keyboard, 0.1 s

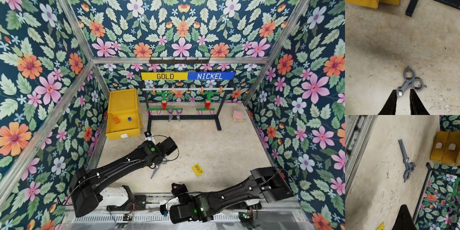R 11 783 178, -47 56 68, -33 -83 45, 0. L -102 722 336, -20 82 54, 93 -2 37, 16. Camera 886, 0 77 63, 100 0 0

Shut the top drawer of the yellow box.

L> a15 r2 w2 i1 e1 j1 x1
